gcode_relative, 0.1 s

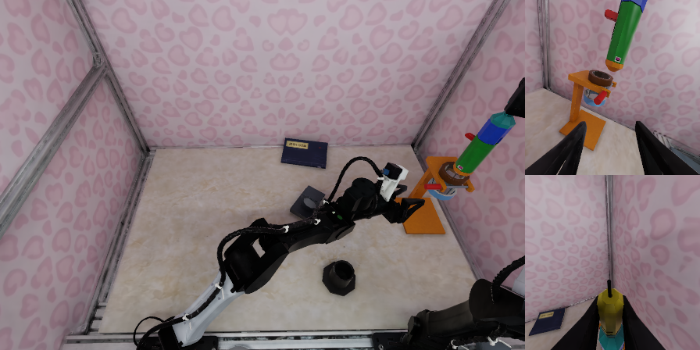R 377 -458 547, 92 -37 -15, -38 -93 -2, 27. L 324 -320 242, 25 -97 0, -92 -23 32, 65. Camera -108 85 871, 63 -1 -78, -1 -100 0

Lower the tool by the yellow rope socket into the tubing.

T1 G91 G1 X1.8 Y-1.3 Z0.2 A-0.2 B-0.5 C0.0 S0.0
T2 G91 G1 X0.0 Y0.0 Z0.0 A0.0 B0.0 C0.0 S66.0
